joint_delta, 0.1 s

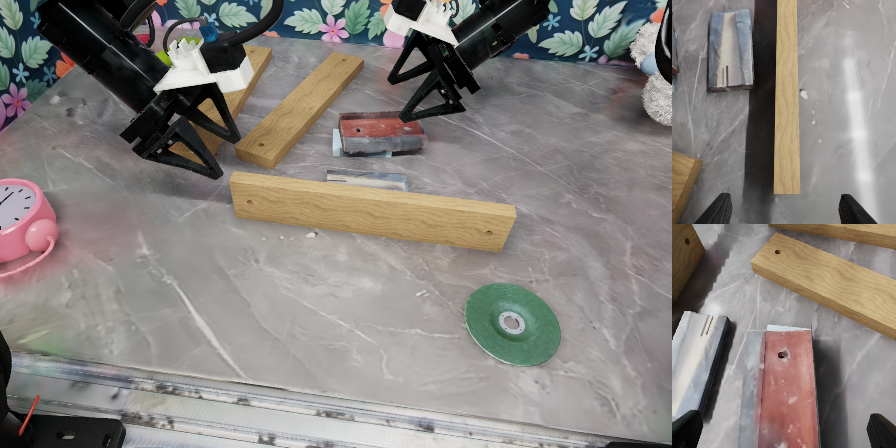R joints 16 140 123 -62 -47 -76, 457 -50 89, -8 74 -67, 99 12 1, 92. L joints -4 102 71 -59 43 93, 304 167 99, -7 -66 -75, -99 12 -1, 63. Camera -104 28 419, 69 1 -73, 4 -100 2

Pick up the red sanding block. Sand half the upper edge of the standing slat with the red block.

R504488455580503514501 L487505480578500481499
